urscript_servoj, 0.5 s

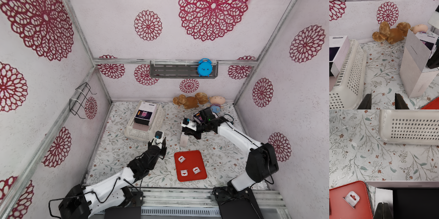R joints 20 92 72 -42 -36 -44, 317 -75 178, 15 68 -72, 97 -24 -3, 0. L joints -54 59 31 8 -29 -10, 264 82 227, 89 -38 -27, -39 -92 0, 29. Camera -119 87 937, 65 -3 -76, -5 -100 0
servoj([0.3564, 1.6110, 1.2511, -0.7360, -0.6342, -0.7746]) # right
rq_move(255) # right
servoj([-0.9345, 1.0236, 0.5474, 0.1415, -0.5119, -0.1745]) # left
rq_move(174) # left

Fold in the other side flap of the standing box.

servoj([0.2506, 1.8154, 1.6223, -0.9604, -0.6793, -0.8898]) # right
rq_move(173) # left
